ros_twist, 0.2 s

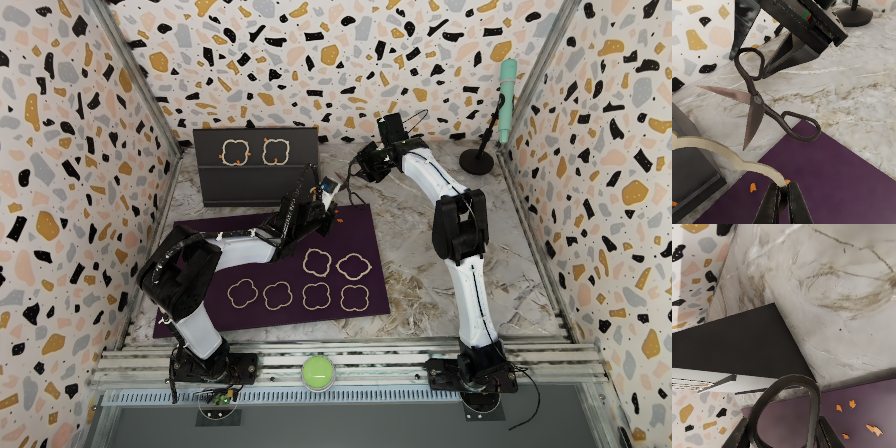R 541 -32 142, 40 59 -71, -46 -54 -71, 39. L 393 35 150, 75 -50 -42, -59 -80 -11, 5. Camera -199 -11 928, 56 4 -82, 3 -100 -2

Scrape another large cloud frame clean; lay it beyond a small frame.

right_twist: {linear: {x: 0.000, y: 0.000, z: 0.000}, angular: {x: 0.00, y: 0.00, z: 0.00}}
right_gripper: {position: 0.000}
left_twist: {linear: {x: 0.017, y: -0.022, z: -0.017}, angular: {x: 0.12, y: -0.06, z: -0.11}}
left_gripper: {position: 0.000}
